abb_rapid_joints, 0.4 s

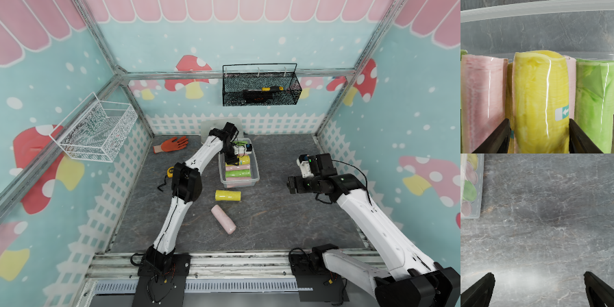R joints 11 66 58 -53 2 3, 279 -260 170, 48 6 -87, 11 -99 0, 94. L joints -28 146 141 -67 17 57, 476 6 80, 13 -39 -91, -99 -9 -10, 57. Camera -53 41 797, 62 0 -78, 0 -100 0
T_ROB_R: MoveAbsJ [10.7,65.9,57.5,-52.6,1.5,3.3], vmax, fine, tool0;
T_ROB_R: g_MoveTo 93.6;
T_ROB_L: MoveAbsJ [-27.8,145.8,141.2,-67.4,16.9,56.9], vmax, fine, tool0;
T_ROB_L: g_MoveTo 56.9;

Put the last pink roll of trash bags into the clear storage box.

T_ROB_R: MoveAbsJ [10.7,65.9,57.5,-52.5,1.5,3.3], vmax, fine, tool0;
T_ROB_R: g_MoveTo 94.0;
T_ROB_L: MoveAbsJ [-28.1,131.4,135.3,-79.5,19.0,65.5], vmax, fine, tool0;
T_ROB_L: g_MoveTo 57.8;
